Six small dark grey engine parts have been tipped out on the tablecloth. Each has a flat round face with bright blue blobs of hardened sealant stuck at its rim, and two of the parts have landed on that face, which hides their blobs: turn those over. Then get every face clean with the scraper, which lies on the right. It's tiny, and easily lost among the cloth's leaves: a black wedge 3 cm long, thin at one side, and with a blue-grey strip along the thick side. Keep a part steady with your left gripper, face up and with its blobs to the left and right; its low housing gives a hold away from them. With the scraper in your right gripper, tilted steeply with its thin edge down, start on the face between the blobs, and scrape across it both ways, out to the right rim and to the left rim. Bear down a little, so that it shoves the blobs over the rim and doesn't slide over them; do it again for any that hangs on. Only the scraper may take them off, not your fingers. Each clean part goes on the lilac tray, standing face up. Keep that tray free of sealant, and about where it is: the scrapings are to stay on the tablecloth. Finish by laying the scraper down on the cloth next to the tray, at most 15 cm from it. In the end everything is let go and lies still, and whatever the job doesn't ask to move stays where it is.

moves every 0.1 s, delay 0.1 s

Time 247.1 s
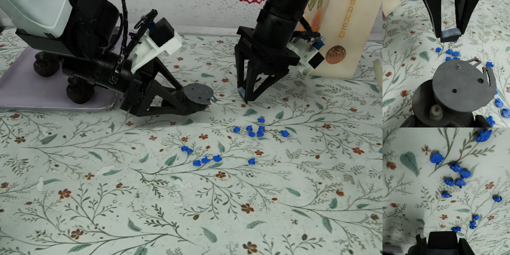C541 R527583371474596490532499405029 L499587369590544502505495400054

L501501497
L501502498
L500503499
L500503499
L500502499
L500503499
L500502499
L500503499
L500502499
L500502499
L492501503500496500490
L484499506501492500490
R499507504504497495490 L463494513500484500490
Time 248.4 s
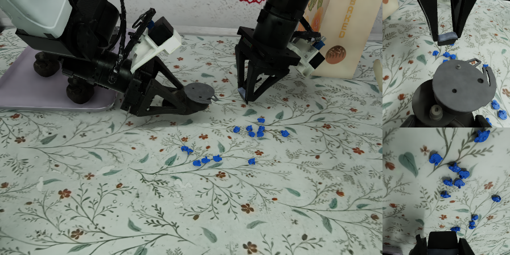C541 R527583370475596490532499405029 L499587369590543502504495400054

R498513508507495489490 L444486521501476500490
R489514511513489484490 L430478530502470500490
R479512512518483480490 L424476534503468501490
R471508510521479478490 L424479533502467502490
R470505511523478477490 L424484531501467503490
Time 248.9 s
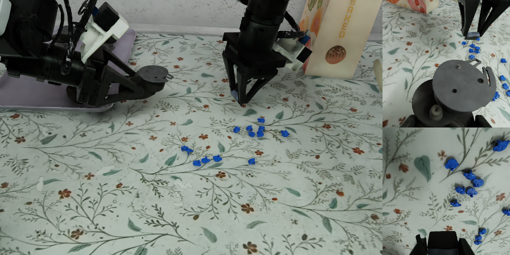C541 R521586373491600501545505411029 L473580376587540530536492407054

R475505511523478476490 L422487530500466504490
R479505510522478474490 L420486532500465504490
R479505511522477474490 L416480536502464504490
R477503513523477474490 L413475539504463505490
R471501516526477476490 L413479540504462505490
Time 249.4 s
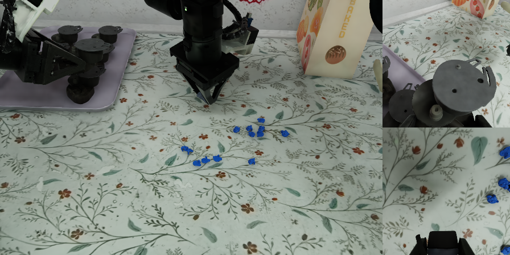C541 R507589375513596526571510430029 L445576384569541559569488428054

R466499519528477477490 L412481543504461506490
R464497520529477478490 L422491539506461507490
R462496520529478479490 L431502534507460507490
R463497518528479480490 L450519527507462506490
R462497517527480481490 L464533519506463505490
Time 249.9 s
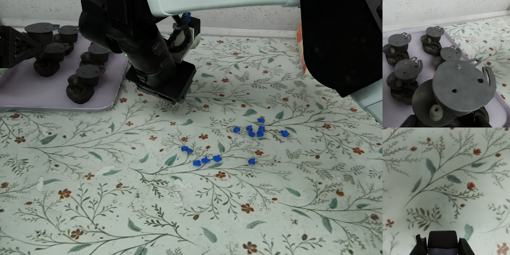C541 R492592379522580556590505457029 L424576392543542580590488458054

R472508511522484484490 L474541514504469505490
R480518507517489487490 L480537514505475506490
R489511505512494494490 L478514518509481508490
R493501505508498499490 L474494521512485510490
R495494504506499501490 L471479524515487511490
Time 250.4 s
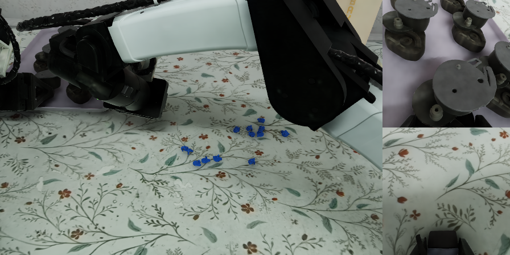C541 R485598380522570568596498471029 L425597388532551580595481475054

R495491504506499501490 L473481522513487510490
R495491503506499501490 L474483520511488509490
R495491503506500501490 L474484519510488509490
R496491502506500501490 L475485519510488509490
R496491502506500501490 L475485519510488509490
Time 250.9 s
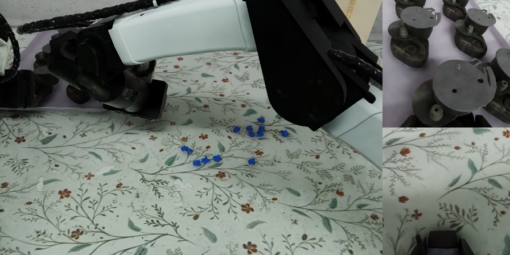C541 R484598381522569569596499471029 L425596389531550581595483475054

R497492503505500501490 L475484518510488509490
R499493502504500500490 L477483517510490509490
R500495501 L481482516510491508490
R500495500 L485482514510493507490
R499496499 L488485511508495506490
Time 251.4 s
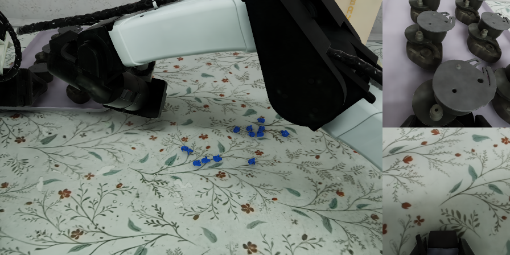C541 R484597382522566572596500471029 L420595391522548585598488482054

R498495499 L493488508506497504490
R498496499 L496492506504499502490
R499496499 L499494503503500501490
R499496500 L500495503503501501490
R500496500 L500495502503501501490
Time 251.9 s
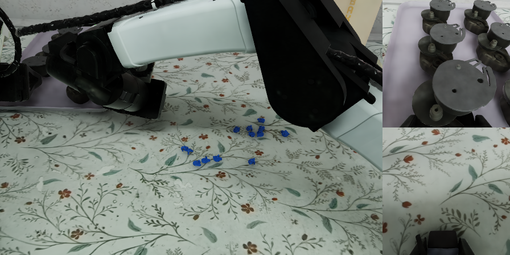C541 R484597382522566572596500471029 L419594393518546587598491484054

R500496500 L500495502503501501490
R500496500 L500495502503501501490
R500498500 L500495502503501501490
L500494502503500501490
R501502500 L500494502503500501490
R501502500 L500494502503500501490
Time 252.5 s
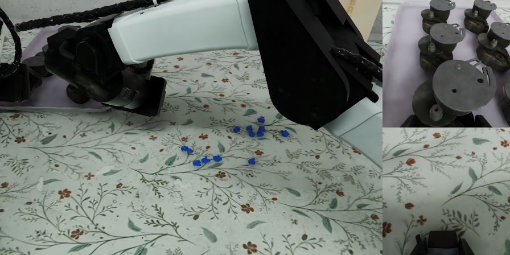C541 R484595382521566572596501471029 L419594393518546587598491484054

R501502499 L500495502503500501490
R501502500 L500495502
R500502500 L500495502
R501502500 L500495502
L500495502
L500496502
R500502500 L500500502503500501490
L500504502503501501490
L500512502503501501490
L501518501
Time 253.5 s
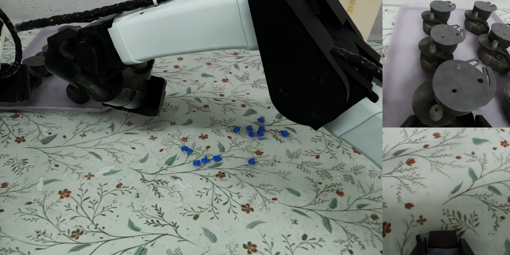C541 R484595382521566572596500471029 L419595394518545587598491484054

L501522497500500500490
L502521494498500499490
L503527487492499497490
L505535481486499496490
L505535480486499495520
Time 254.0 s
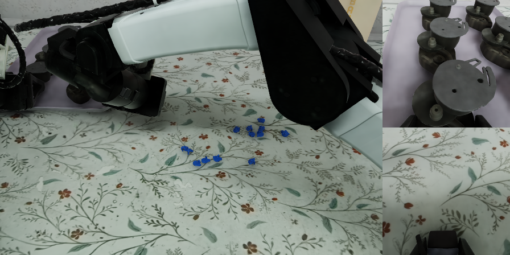C541 R484595382522566572596500471029 L418598394518543589598493483054

L505535481486499495520
L505534481486499495518
L505542477482498494500
R500502499 L505547476479497494500
R500503499 L505549475478497494500
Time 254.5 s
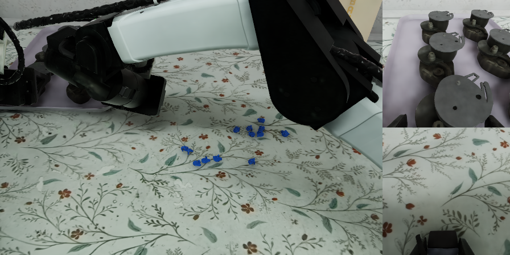C541 R484595382521566572596501471029 L419595396519537591598495481072

R500506500 L506539471479499494500
R499508500500500501490 L507528468481502495500
R499512500 L505510460483502495500
R499516501 L504491456486503496500
R500520500 L499479454490502497500
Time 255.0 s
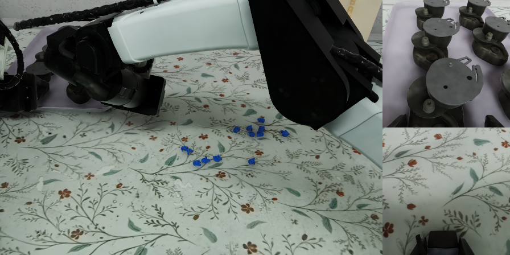C541 R483595382521566573596502471029 L420593389520542588598492481072

R501523499 L498477455491502497500
R502523498 L497487465492500498500
R503523498499500498490 L496496476493499498500
R502519499 L500512482490499497500
R502517499 L501522484488499495500
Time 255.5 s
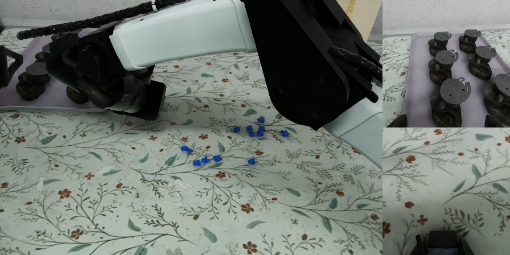C541 R483598382520565573596502471029 L416576384517534592598499482072

R502515499499500498520 L503525484487500495500
R502514499499500498520 L503524485488500495500
R502514499499500498518 L503524485488500495500
R502513499 L503524485488500495500
R502511499 L504522486489500496500
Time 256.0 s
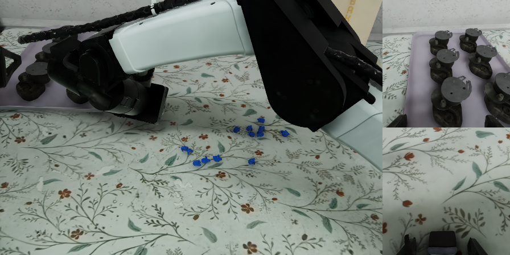C541 R484600382521566572596501471048 L415577383517536592598497483072

R501507499 L504519488490500496500
R502487497500501501500 L504515491492500497500
R504469495501502501500 L503512494494500497500
R505455490500502500500 L502510496495500498500
R505440486501502499500 L501506497497500499500
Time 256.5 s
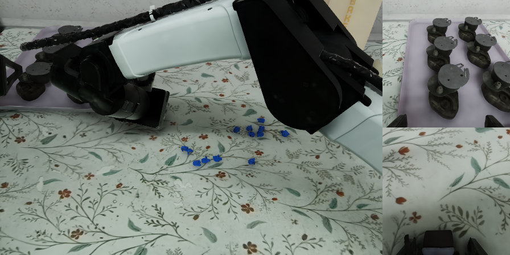C541 R485601381524566571596497471048 L416581380519542589598493483072

R500426485502501502500 L501503499
R499420484503501504500 L500501500
R497441489503500504500
R496465493502500502500
R500481496
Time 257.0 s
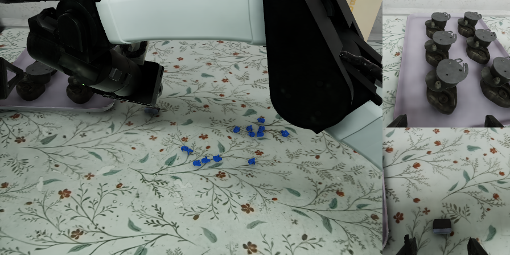C541 R482585377521566572596501471048 L416582379519543588598492483072

R502486498
R503492498
R503493498
R502493499
R502493499
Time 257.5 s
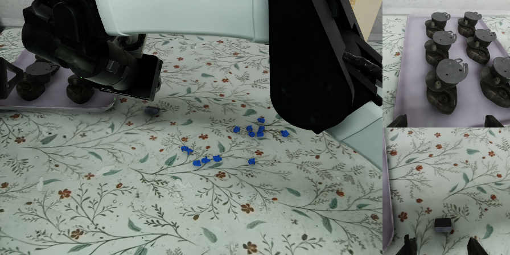C541 R482583376521566572596500471048 L416582379519543588598492483072

R501494499
R501495500
R500495500
R500496501
hold
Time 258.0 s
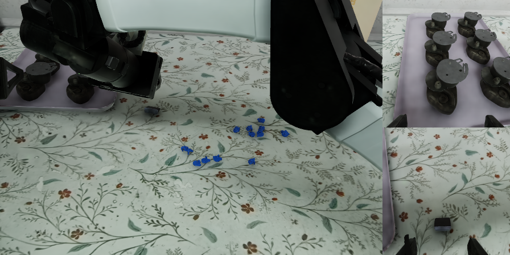C541 R482581376521566572596501471048 L416582379519543588598493483072

hold
hold
hold
hold
hold
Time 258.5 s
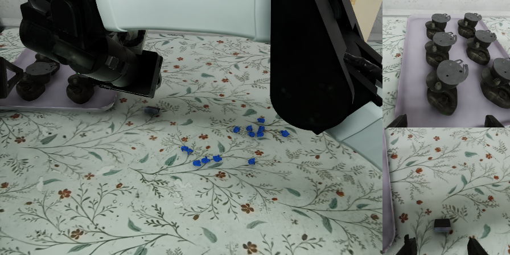C541 R482581376522566572596500471048 L416582380519543588598493483072

hold
hold
hold
hold
hold
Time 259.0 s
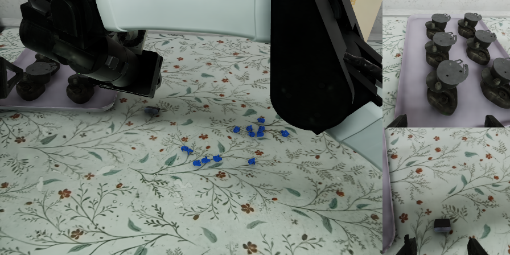C541 R482581376522566572596500471048 L416582380519543588598493483072

hold
hold
hold
hold
hold
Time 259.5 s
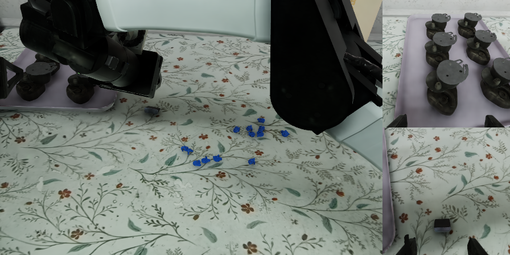C541 R482581376522566572596500471048 L416582380519543588598493483072

done
